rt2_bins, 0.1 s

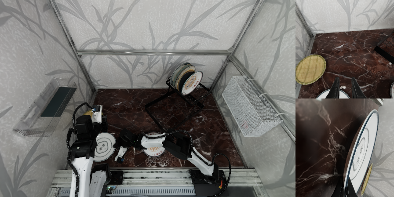R 184 284 22, 2 81 -58, 1 58 81, 5. L 265 308 270, 89 -9 -46, -10 -100 0, 18. Camera -115 58 897, 64 0 -77, -1 -100 0

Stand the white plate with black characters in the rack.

0 130 124 137 130 125 125 255 128 128 128 128 128 128 206
